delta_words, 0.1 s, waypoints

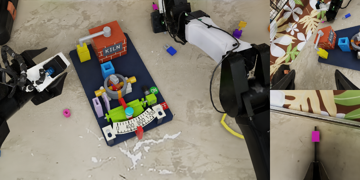R 100 696 634, -19 69 70, 97 0 25, 11. L -183 539 347, 41 35 84, 57 62 -54, 70. Camera 709, 2 89 46, 100 -2 0

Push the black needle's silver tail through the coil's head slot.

R right 2 up 15 near 14 tipnear 1 close 11 L right 23 up 8 near 1 tipaway 6 cw 1 close 2
